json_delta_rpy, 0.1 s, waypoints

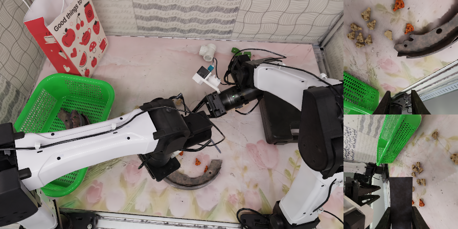R 291 -78 132, -24 88 -40, 48 -25 -84, 26. L 146 35 123, -2 19 -98, -81 -57 -9, 28. Camera -3 -23 711, 45 2 -89, 1 -100 -2

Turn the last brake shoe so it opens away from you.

{"right": {"position": {"x": -74.4, "y": 20.8, "z": -37.5}, "rotation": {"roll": -32.6, "pitch": -21.8, "yaw": 29.7}, "grip": 0.00}, "left": {"position": {"x": 56.8, "y": 159.5, "z": 60.1}, "rotation": {"roll": -20.1, "pitch": -9.9, "yaw": 28.1}, "grip": 0.52}}
